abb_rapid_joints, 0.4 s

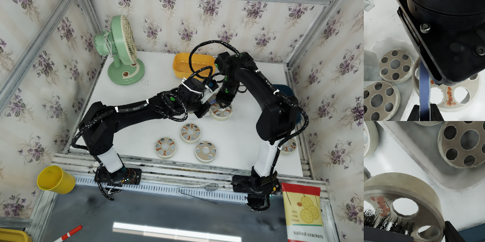R joints 24 112 105 -85 1 -39, 324 -151 156, 0 -1 -100, 90 -44 0, 40. L joints -53 94 72 -17 2 0, 288 -74 186, 46 -61 -64, -80 -60 0, 10. Camera -196 8 894, 49 3 -87, 7 -100 0
T_ROB_R: MoveAbsJ [24.1,111.9,104.6,-84.5,1.3,-38.6], vmax, fine, tool0;
T_ROB_R: g_MoveTo 40.3;
T_ROB_L: MoveAbsJ [-53.4,94.4,71.6,-16.7,1.5,0.1], vmax, fine, tool0;
T_ROB_L: g_MoveTo 9.9;

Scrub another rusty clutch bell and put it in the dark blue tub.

T_ROB_R: MoveAbsJ [24.0,111.8,104.5,-84.8,0.9,-37.8], vmax, fine, tool0;
T_ROB_R: g_MoveTo 0.0;
T_ROB_L: MoveAbsJ [-53.8,92.1,67.2,-17.7,1.5,0.2], vmax, fine, tool0;
T_ROB_L: g_MoveTo 0.0;
